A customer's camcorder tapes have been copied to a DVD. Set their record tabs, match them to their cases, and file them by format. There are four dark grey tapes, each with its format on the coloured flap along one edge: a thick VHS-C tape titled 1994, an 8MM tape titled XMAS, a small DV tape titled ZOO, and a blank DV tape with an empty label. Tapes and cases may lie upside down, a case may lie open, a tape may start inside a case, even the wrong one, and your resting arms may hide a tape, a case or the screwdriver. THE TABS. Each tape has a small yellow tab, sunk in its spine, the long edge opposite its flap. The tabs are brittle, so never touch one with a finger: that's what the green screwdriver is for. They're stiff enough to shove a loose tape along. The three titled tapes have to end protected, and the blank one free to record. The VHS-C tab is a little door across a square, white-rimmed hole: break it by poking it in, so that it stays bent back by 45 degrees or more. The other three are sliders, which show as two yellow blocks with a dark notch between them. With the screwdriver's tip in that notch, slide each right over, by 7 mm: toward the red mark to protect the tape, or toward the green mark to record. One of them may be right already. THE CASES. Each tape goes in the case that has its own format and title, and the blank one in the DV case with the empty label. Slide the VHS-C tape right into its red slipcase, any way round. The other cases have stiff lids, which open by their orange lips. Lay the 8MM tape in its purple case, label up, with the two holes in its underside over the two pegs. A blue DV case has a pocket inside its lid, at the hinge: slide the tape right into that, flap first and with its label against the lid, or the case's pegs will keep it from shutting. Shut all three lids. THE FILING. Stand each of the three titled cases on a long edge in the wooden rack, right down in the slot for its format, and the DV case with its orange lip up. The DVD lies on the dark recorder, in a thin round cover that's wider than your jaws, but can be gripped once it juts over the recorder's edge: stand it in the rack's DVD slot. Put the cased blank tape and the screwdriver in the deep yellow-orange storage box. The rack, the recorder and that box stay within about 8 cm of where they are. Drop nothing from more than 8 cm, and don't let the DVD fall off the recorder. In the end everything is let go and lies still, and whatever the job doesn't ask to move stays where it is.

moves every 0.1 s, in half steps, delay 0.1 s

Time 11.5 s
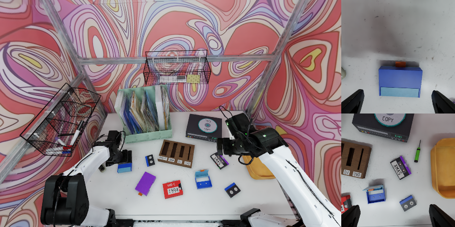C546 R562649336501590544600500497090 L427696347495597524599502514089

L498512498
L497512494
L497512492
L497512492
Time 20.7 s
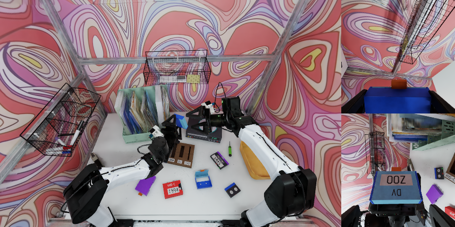C546 R519631362406527521528596502090 L506635368535488593473404498078

R487504507
R490504505
R494504503
hold
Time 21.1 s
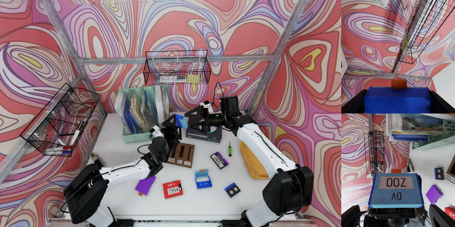C546 R517631363406528520529596502090 L506635368535488593473404498078

hold
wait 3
R498502502
R496504502498500502500
R488506505
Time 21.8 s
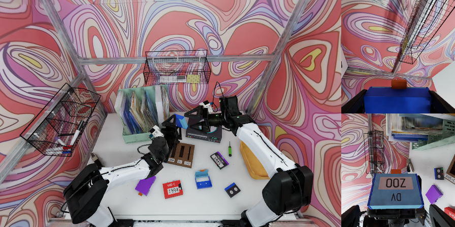C546 R517632363406528520529596502090 L506635368535488593473404498078

R482506506
R478508506
R477510508
R477512510
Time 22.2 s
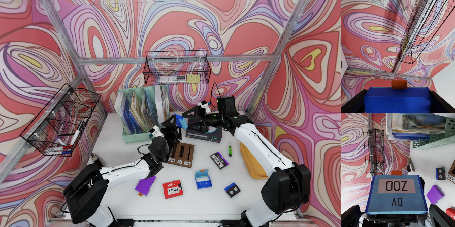C546 R514632363406528519529596503090 L506635368535488593473404498078

R477514510
R485512509
R493510507
R499508506
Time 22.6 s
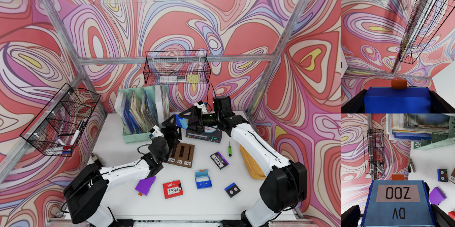C546 R511633364406528519529596503090 L506635368535488593473404498078

R500508504
R500508504
R500508504
R500508502
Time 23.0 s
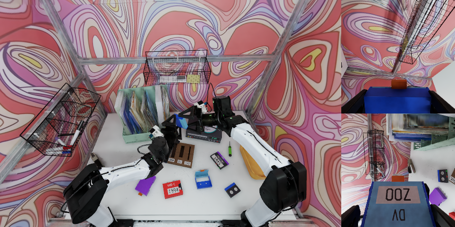C546 R510633364406528519529596503090 L506635368535488593473404498078

R500508502
R502506500
hold
hold
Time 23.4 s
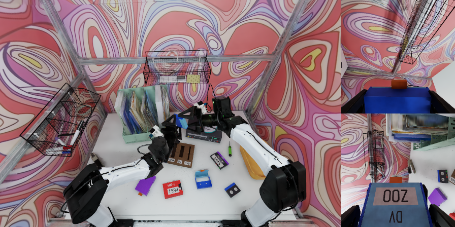C546 R510634364406527520528596502090 L506635368535488593473404498078

hold
hold
R502500500500498500460
R500500500500498500460
R500500500500498500460
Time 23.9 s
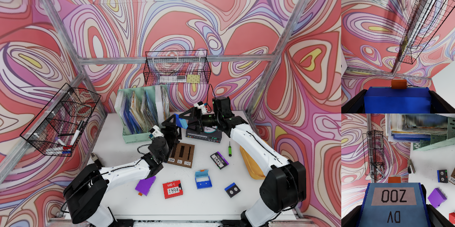C546 R510634364406528520528596502079 L506635368535488593472404498078

R500500500500498500460
R500500500500498500460
hold
hold
hold
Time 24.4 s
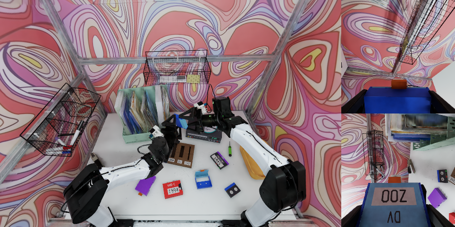C546 R510634365406528519528596502079 L506636368535488593473404498078

hold
R500496498
R500496498
R500496498
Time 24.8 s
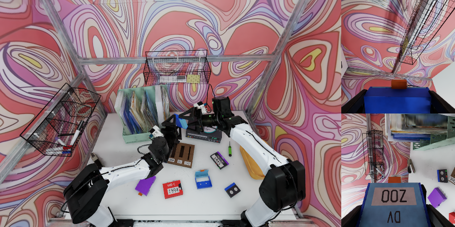C546 R510634365406528519528596502079 L506636368535489593472404498078

R500496498
hold
hold
hold
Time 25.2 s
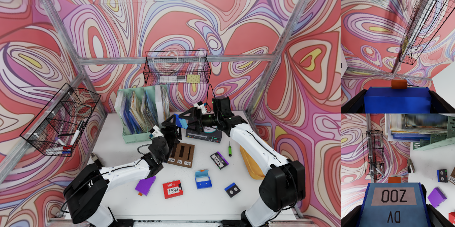C546 R510634365406528519529596502079 L506636368535488593472404498078

hold
L500500498500502502514
L500498498500502502512
L500500498500502502510
L494500501
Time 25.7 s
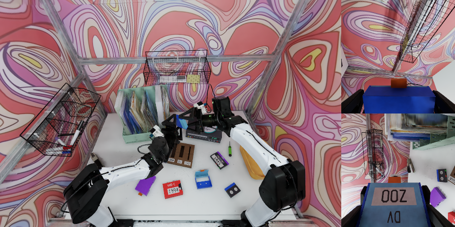C546 R510634364406528519529596502079 L507635368537488592473404498088

R500496502 L492500501
R500496502 L492500501
R500496502 L492500501
R500496502 L492500501
R500496502 L487500485
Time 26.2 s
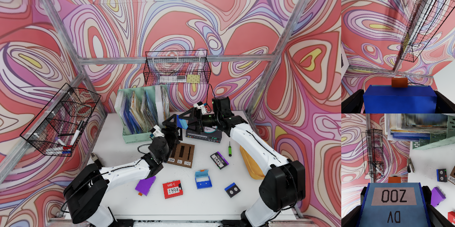C546 R510634364406528518529596502079 L507636368538489592474403499088

L481502470
L474508450500498500500
L469514439500500504500
L461526469515502531500
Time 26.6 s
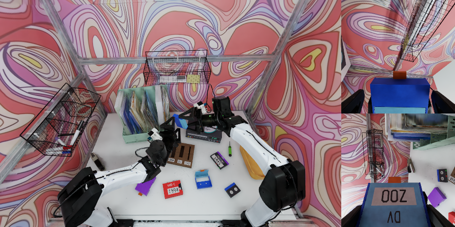C546 R510634364406528519529596502079 L504637363537490592474403499088

L452532506527506558500
L451542534537510579500
L453544540544516589500
L462542527548526592500
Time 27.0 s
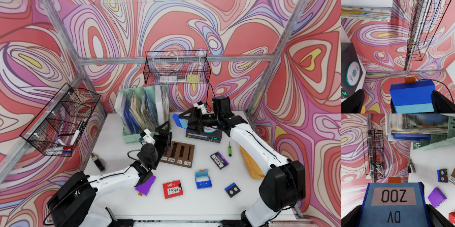C546 R510634364406528519528596502079 L493644365541493591507401489088

L467542517552530594500
R490508501516492497490 L464548507555534596500
R478518504530484493490 L464554499558536595500
R460532507553472489490 L461558487560536595500
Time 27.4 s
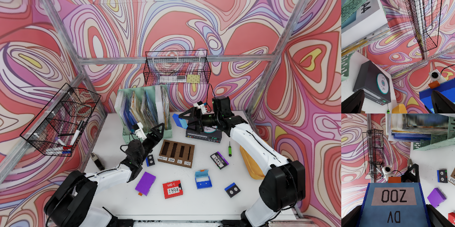C546 R510634365406528519529595507079 L482651370553495585546418466088

R445546511569460486490 L458562480562538593500
R436554508581452485490 L455558466568540588500
R436554506589450486490 L452556456572542586500
R438556497593448488490 L451554444573544582500
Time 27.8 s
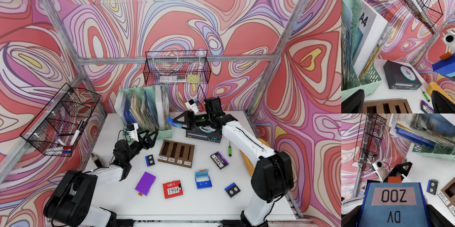C546 R502641367405529511531587539079 L472659369563499577567451444088

R437558493593446490490 L452550434577546578500
R437562489594444494490 L462540435570542564500
R437566487592444496490 L474536436561540553500
R438572483590444500490 L494522450543530534500
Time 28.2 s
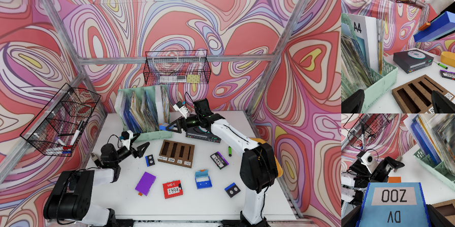C546 R493649367405531501520558579079 L461666362575502566566496425088

R438572481589442502490 L505514467528522520500
R440572477587442504490 L508512479515514511500
R442572475585444507490 L505514490506508505500
R453566470571450508490 L501514492
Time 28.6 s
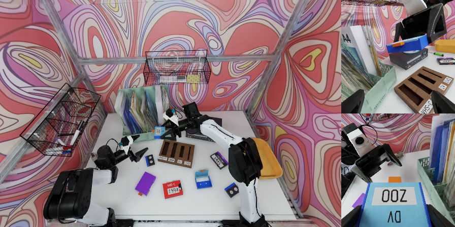C546 R483659366406533490495516599079 L460666358581501559558515420088

R461558471559458509490 L499514494
R478540478537470505490 L500512496
R488524483518482502490 L498508500
R495514486506488501490 L498504500
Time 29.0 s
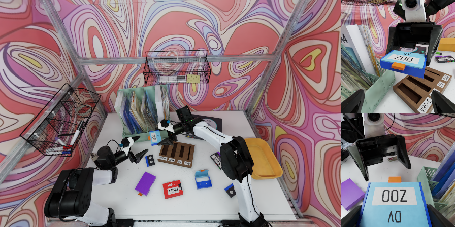C546 R477666364408535483477486596079 L461668357582501557556516419088

R497514486498492500490
R497514486494494499490
R497514486492494499490
R497514488492496499490
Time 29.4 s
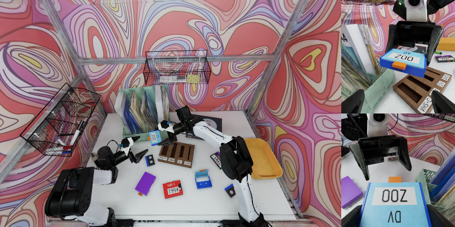C546 R477665364408534482475482595079 L461668357582501557556516419088

R497514490494496499490
R499510494
R500506496
hold
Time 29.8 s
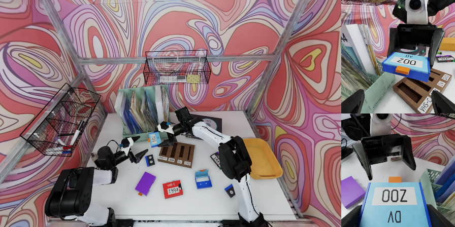C546 R477667362408534479473485595079 L461668357582501557556516419088

hold
hold
L500500500498500500460
L500500500498500500460
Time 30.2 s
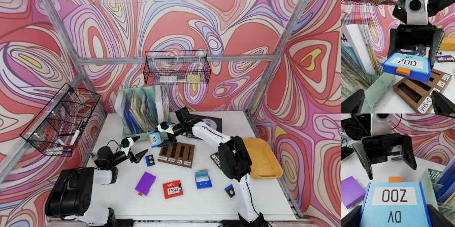C546 R477667362408534479473485595079 L461668357582501557556516419069

L500500500498500500460
L500498500500500500460
L500498500500500500460
L500496500500500500480
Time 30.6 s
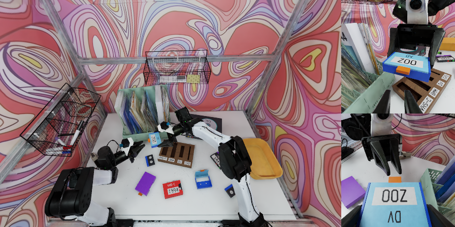C546 R477667362408534479473485595079 L461669357582501557556515419009

hold
L500496500
L500496502
L500496502
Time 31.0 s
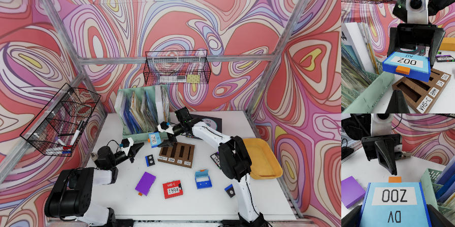C546 R477667362408534479473485595079 L461669357582502557556514419000

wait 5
L517492507502502502500
L535490509503502506500
L541490512505502506500
L541496512
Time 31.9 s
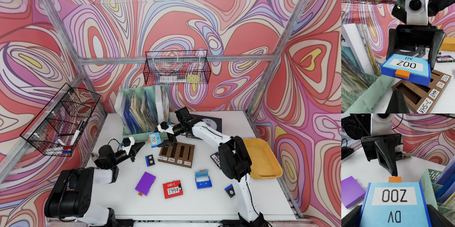C546 R477667362408534479473485595079 L464667358583502555554516418000

L525496512
L517490511
L517482511
L523474508
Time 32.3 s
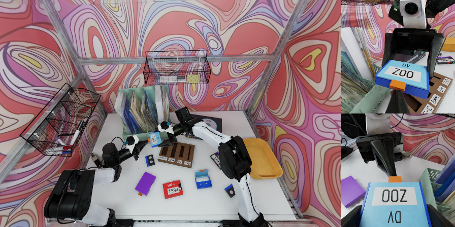C546 R477668363408534480473485595079 L467666359582502556555517418000

L529474508
L533478507
L535480507
L537478507
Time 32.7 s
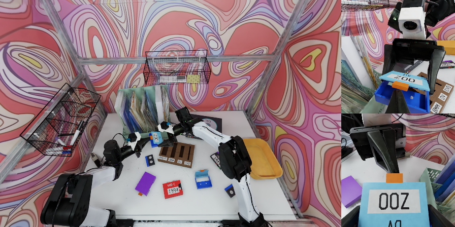C546 R477667362408534479473485595079 L471660360583502556555518418000

L541474510
R504500504 L547474514
R505500506 L554480517
R504500504 L558486519
